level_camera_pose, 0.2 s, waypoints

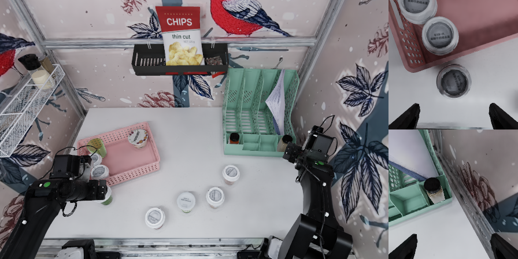R 410 689 457, 33 67 66, 89 0 -45, 85. L -371 735 333, -1 91 41, 100 0 4, 84. Camera 875, 0 76 64, 100 1 0
R602672364533567566589500455085 L407684333499591541600500504084

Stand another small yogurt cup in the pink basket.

L407686334499591541600499504085
